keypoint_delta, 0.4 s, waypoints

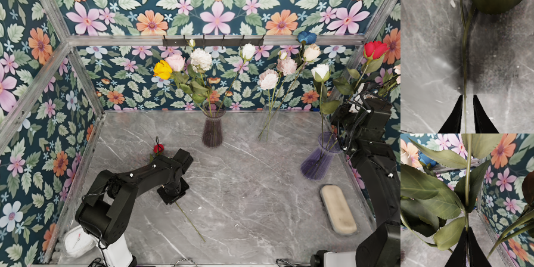R 475 545 559, 25 26 93, 95 10 -28, 3. L -101 865 387, -1 100 5, 78 -2 62, 19. Camera 886, 0 77 63, 100 0 0

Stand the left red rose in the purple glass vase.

R502527502508503498500502500 L499505502494502491500500497
